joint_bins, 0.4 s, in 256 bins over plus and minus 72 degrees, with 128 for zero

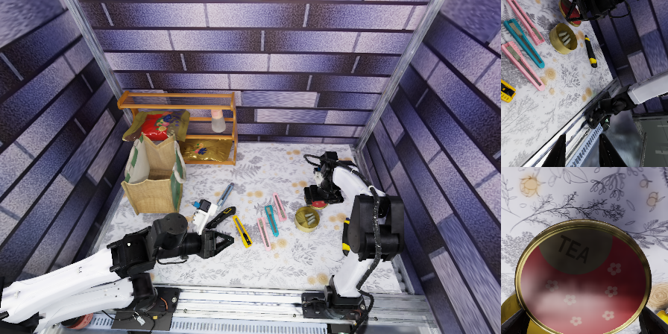R joints 1 103 75 -57 -1 -5, 345 -298 75, 10 2 -100, 9 -100 -1, 90. L joints -60 44 38 -21 9 -51, 123 35 222, 30 -84 -46, -40 -55 73, 28. Camera -115 -42 849, 63 3 -77, 3 -100 0

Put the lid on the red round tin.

139 110 109 129 129 134 135 128 128 128 128 128 128 77
